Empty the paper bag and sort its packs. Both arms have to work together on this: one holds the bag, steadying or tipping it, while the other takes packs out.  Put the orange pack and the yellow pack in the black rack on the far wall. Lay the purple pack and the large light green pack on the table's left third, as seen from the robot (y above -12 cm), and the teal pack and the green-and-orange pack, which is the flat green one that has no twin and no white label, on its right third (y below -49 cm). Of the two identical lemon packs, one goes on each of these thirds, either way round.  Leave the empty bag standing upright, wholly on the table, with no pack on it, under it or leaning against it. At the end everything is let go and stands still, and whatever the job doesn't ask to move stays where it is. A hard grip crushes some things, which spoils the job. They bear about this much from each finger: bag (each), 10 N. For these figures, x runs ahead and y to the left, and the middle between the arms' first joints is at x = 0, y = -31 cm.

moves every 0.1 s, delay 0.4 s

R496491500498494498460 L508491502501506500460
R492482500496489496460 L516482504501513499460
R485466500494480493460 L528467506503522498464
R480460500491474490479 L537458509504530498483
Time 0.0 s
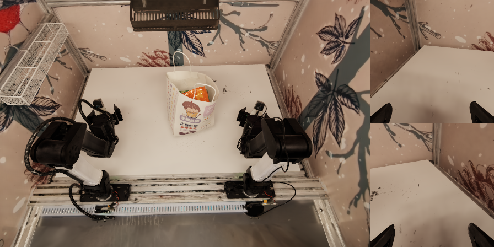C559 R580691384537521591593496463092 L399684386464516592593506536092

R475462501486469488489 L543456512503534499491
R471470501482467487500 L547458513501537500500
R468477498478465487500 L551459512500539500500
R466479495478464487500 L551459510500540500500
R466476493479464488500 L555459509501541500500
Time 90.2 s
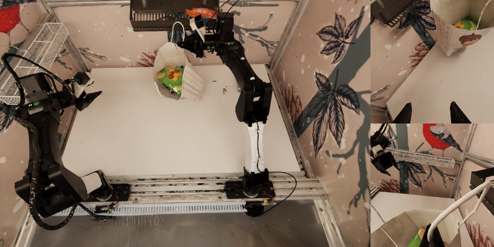C559 R489625422400502495495485599002 L412637377553538576561545435046

R501495498
R500495498
R500498499
hold
hold
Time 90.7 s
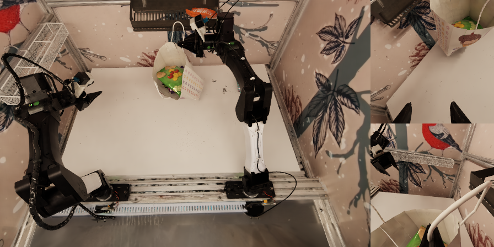C559 R489625422400502496496484599002 L412637377553538576561545435046

hold
hold
hold
hold
hold
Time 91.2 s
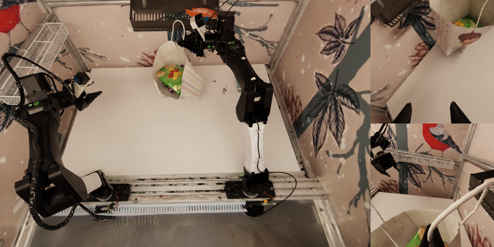C559 R489623422400501496496483599002 L412637377553538576561545435046

hold
hold
hold
hold
hold
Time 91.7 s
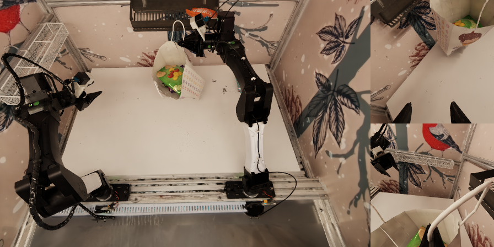C559 R489623421400502496496484599002 L412637377553538576561545435046

hold
hold
hold
hold
hold
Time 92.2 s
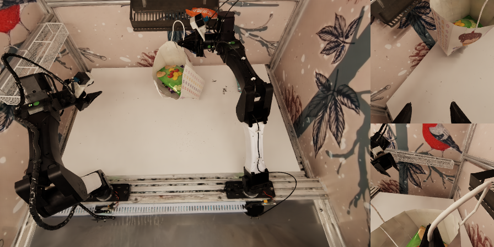C559 R489623421400502496496484599002 L412637377553538576561545435046

hold
hold
hold
hold
hold
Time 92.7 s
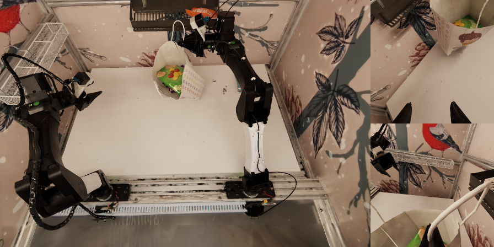C559 R489623421400502496496484599002 L412637377553538576561545435046

hold
hold
hold
hold
hold
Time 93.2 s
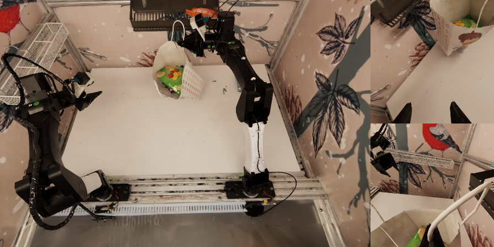C559 R489623421400502496496484599002 L412637377553538576561545435046

hold
hold
hold
hold
hold
hold
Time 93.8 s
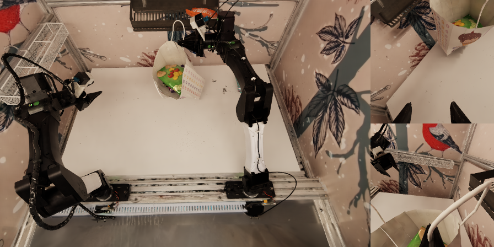C559 R489623421400501496496484599002 L412637377553538576561545435046

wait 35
R496502506500499500500 L500500500500500500515
R492504512500498500500 L500500500500500500515
R490512516500497500500 L500500500500500500507
R489520516498496499500
R495525494498496499500
R500524473499497500500
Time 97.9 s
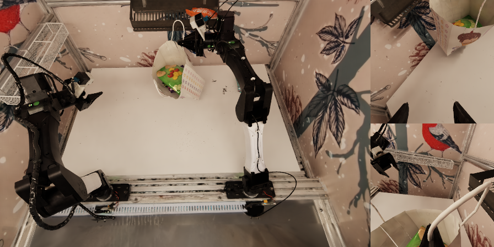C559 R489623423400501496496483598002 L412637377553538576561545435056

R506516450502497500500
R512497439507498502500
R514498441508499502500 L510503496502503505500
R514504443508499502500 L519506492503506510500
R512510446508500501500 L532512486506510517500
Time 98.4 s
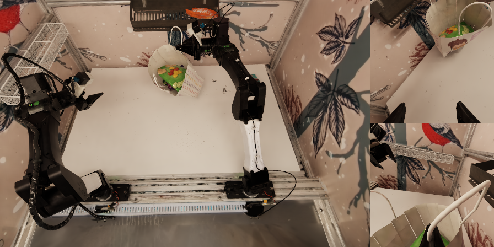C559 R487633424400502494494482598002 L412637377553538576561545435060

R510514449508500501500 L541518481507513523500
R508519451507500500500 L543524479508513526500
R507523453506501500500 L540525480509512528500
R506525460503501500500 L537527481509511529500
R504525464502501499500 L535525483510511530500
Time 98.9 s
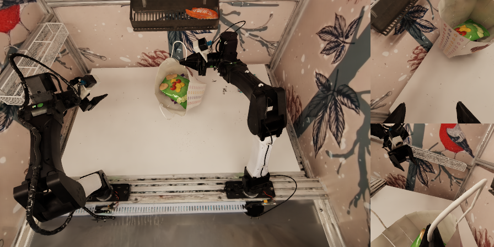C559 R492632401400500492492470595002 L420638374555539574551554433060

R503522475 L535526486510510530500
R503521481498502499500 L534528488510508531500
R502518489496503499500 L533532495508505531500
R501516494495503498500 L530533503507501531500
R501515497493503498500 L526534512506497528500
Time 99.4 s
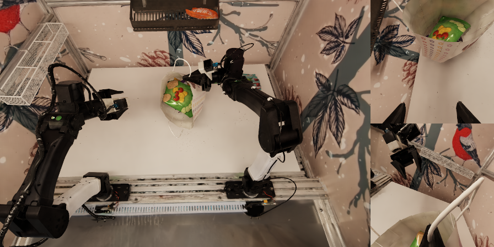C559 R495636384401499490491457590002 L441644364559549565513573433060

R501515498493503498500 L524533517505494526500
R501515498493503498500 L519523518507493522500
R501515498493503498500 L517511517508493517500
R500514500493503498500 L512498517509493510500
R500512502493503498500 L510495516508494506500
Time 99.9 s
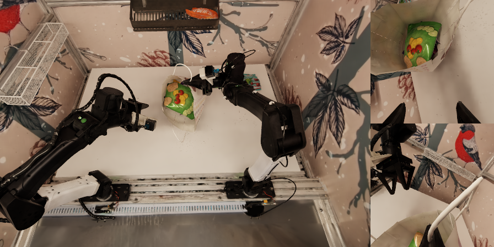C559 R495637380401499489491454588002 L460658358548567557474573437060

R500510504493503498500 L504494512506495503500
R501509505494503498500 L502492509505496501500
R501508504495502499500 L501491508505496499500
R501506504496501499500 L502491506504497498500
R501504503 L502491505504497498500
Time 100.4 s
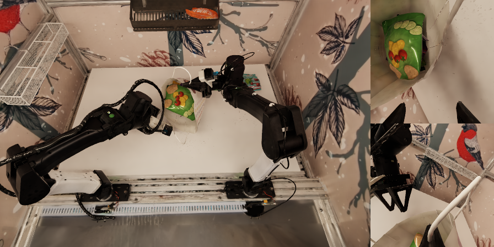C559 R495638378401499489491455589002 L467668361532575558459567438060

R501502503 L502492505504497498500
R501502503 L502492505503498498500
R501502503 L501494504502498499500
R501502503 L501496502
R501502503
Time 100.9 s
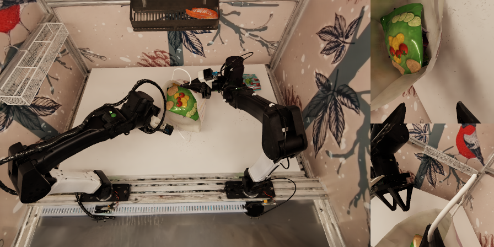C559 R495640379400500491491458590002 L467667362530574560459567438060

R501502502 L500502500
R500502502 L500503499
hold
hold
hold
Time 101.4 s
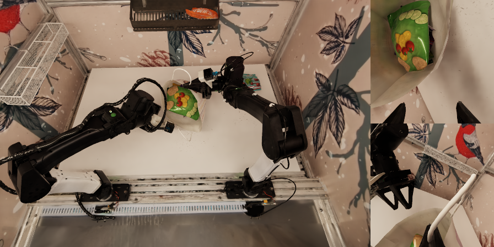C559 R495640379400500491492458591002 L468665363530572563461570439060

hold
hold
hold
hold
hold
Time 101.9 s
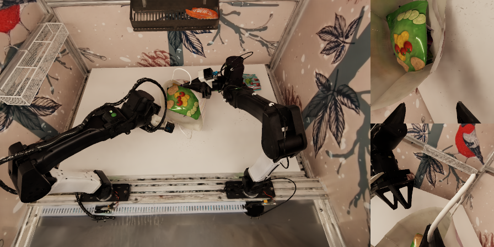C559 R495640379400500491492459591002 L468665363530572563461569439060

hold
L509503503499501499500
L518504506498502498500
L533505511496503496500
L545501515495504494500
L552498517495505492500
L553498516495505491500
L552500515494505491500
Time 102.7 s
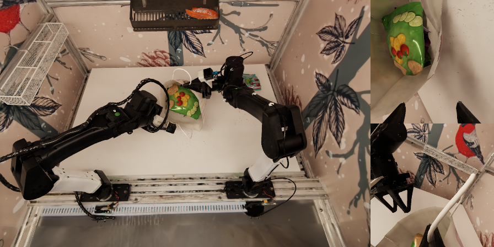C559 R495640379400500491492459591002 L470668364529574561460567438060

L553501514494505491500
R498498497 L548505517495504491500
R495498494 L544508519496504490500
R492498490501496500500 L530511520499503490500
R493497490501496501500 L519512522502502490500
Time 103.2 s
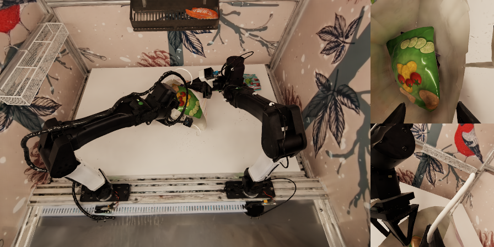C559 R497641381400501494494460591002 L489672371535578552459563434060

R496497492502497501500 L512510523504501490500
R499496495502498501500 L507514526505501491500
R500496495503498501500 L507513526505500493500
R501495495503498501500 L507511525505500495500
R501493493504497501500 L506508521504500496500
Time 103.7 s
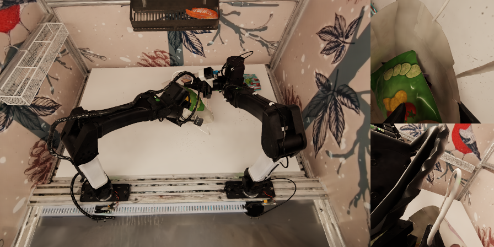C559 R496641381400501495495461592002 L498681373538581544458558430060

R501491492504496501500 L505506519504500496500
R501489493505496502500 L503503516504500496500
R501489493506496502500 L501501514503500497500
R501489493506497502500 L499500513503500498500
R501490494505497502500 L498501513503500498500
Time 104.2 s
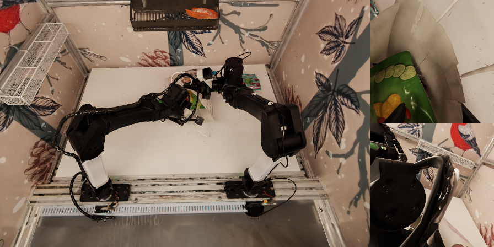C559 R495643382400502496496464593002 L500686378541579545460560431060

R501490494505497502500 L498501513503500498500
R501491495504498501500 L497501513503499498500
R501493496503498501500 L496502512503499499500
R501494496 L495502509
R501494497 L495501506
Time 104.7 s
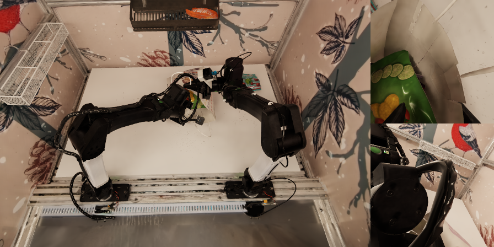C559 R495643382400501495495463593002 L501686378544578545461561432060

R501495498 L496501504
R501495498 L497501503
R501495499 L497501502
R501496499 L497501502
R501496500 L497501502
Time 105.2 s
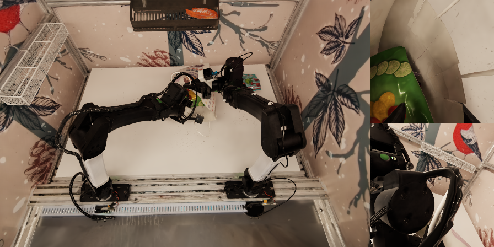C559 R495642381400501493494461592002 L501686381546576546461564434060

R500497500 L497501502
L497502501
L497501501
L497502501
L497501501
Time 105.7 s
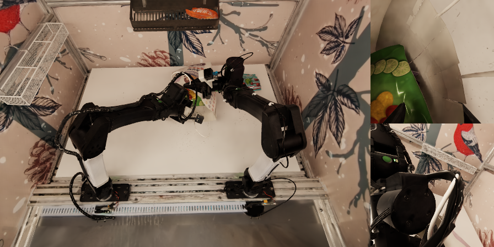C559 R496641380400500493493460591002 L501686381546576547461564434060

L493499496
L490496491
L485491482
R500499501 L483481476
L482473472
L483470470
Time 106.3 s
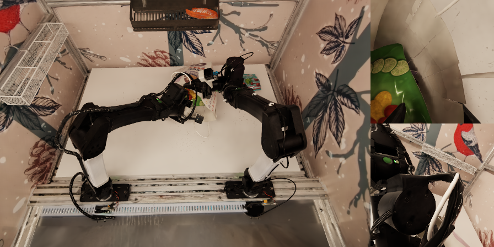C559 R496641380400501493493461592002 L500688381545577546460563433060

R500504502 L484472468503496501500
R499506504 L485475464504495504500
R499510508496503499500 L487477458506493508500
R499513510495505498500 L487478453507491512500
R499514511494505498500 L486473461506491511500
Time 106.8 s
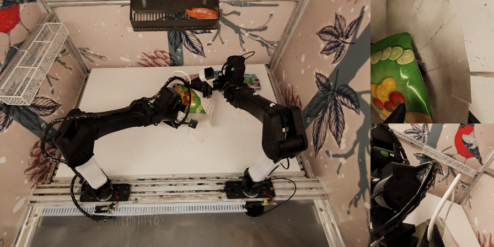C559 R496638379400500491492457590002 L493684374544576548462564433060

R499513511495505498500 L483470472503491511500
R499513510495505498500 L483466485501494508500
R499513509495504498500 L487462491500496504500
R499513509494504498500 L490469489499499503500
R499512508494504498500 L491477486497501503500
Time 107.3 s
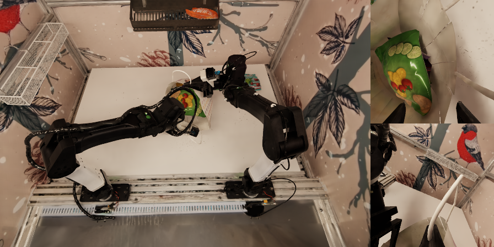C559 R496637378401499488490455589002 L491676363532574559462568437060

R499512507494503498500 L492484485497502503500
R500511506494503498500 L493488485497502502500
R500510505495502499500 L495490485497503502500
R500509504495501499500 L496489486498503501500
R500508503496501499500 L497488486498503501500
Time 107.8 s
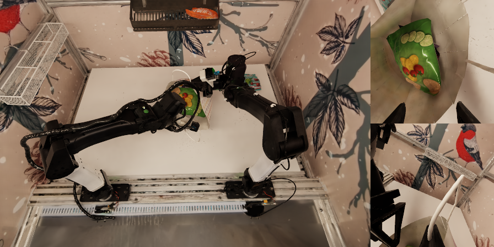C559 R496637378401499490491454589002 L489667364526573564464568437060

R500506502496501499500 L497488486498503501500
R500505502497501500500 L498489488498502500500
R501505501 L498494490
R501504500 L499501492498502501500
R501503499 L500505495498501502500
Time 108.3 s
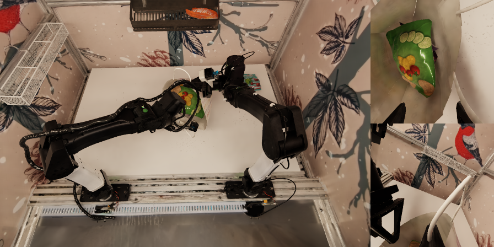C559 R495639379400500491492457590002 L488666364525574563463567436060

R501502499 L501504497
R501502499 L501503498
L502502500
L502502501
L502502501
